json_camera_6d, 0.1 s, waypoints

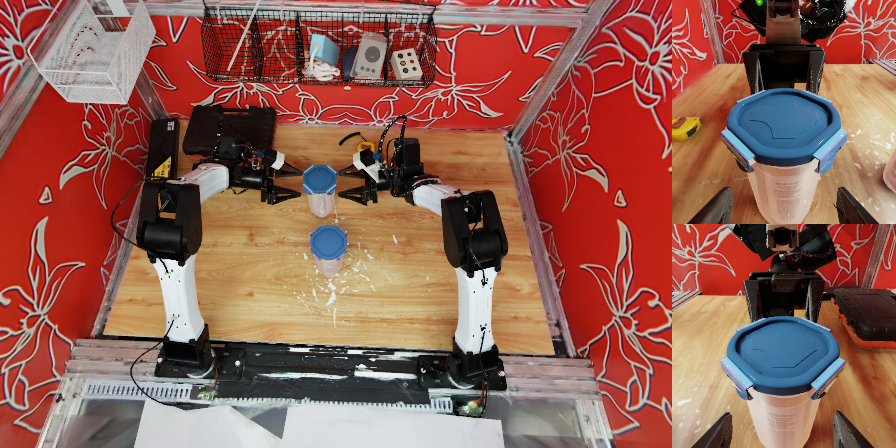R 19 -106 954, -99 7 15, 1 -88 48, 65. L -104 -107 954, 98 10 16, -1 88 -47, 64. Camera 908, 1 -48 -88
{"right": {"position": [0.019, -0.106, 0.954], "rotation": [-0.166, -0.478, -0.863, 0.014, -0.876, 0.483], "gripper": 0.065}, "left": {"position": [-0.104, -0.107, 0.954], "rotation": [0.189, -0.463, -0.866, -0.011, 0.881, -0.474], "gripper": 0.064}}

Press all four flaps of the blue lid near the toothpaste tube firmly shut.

{"right": {"position": [0.019, -0.106, 0.954], "rotation": [-0.167, -0.476, -0.863, 0.017, -0.877, 0.481], "gripper": 0.064}, "left": {"position": [-0.104, -0.107, 0.955], "rotation": [0.190, -0.466, -0.864, -0.010, 0.879, -0.476], "gripper": 0.064}}
